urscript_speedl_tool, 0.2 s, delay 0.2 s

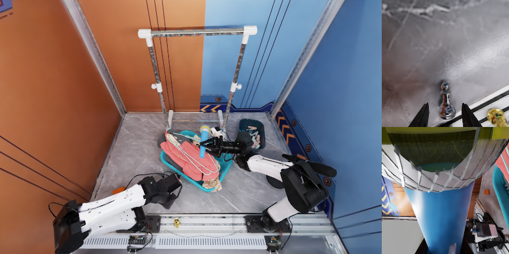R 53 624 408, -100 -2 5, -2 100 1, 28. L -115 820 228, 12 98 16, 84 -1 -54, 40. Camera 878, 0 76 64, 100 0 0

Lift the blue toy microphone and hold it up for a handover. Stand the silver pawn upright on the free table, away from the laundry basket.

speedl(in_tool([0.000, 0.000, 0.000, 0.00, 0.00, 0.00]), a=5) # right
rq_move(255) # right
speedl(in_tool([0.001, 0.000, -0.005, -0.01, 0.01, -0.01]), a=5) # left
rq_move(146) # left
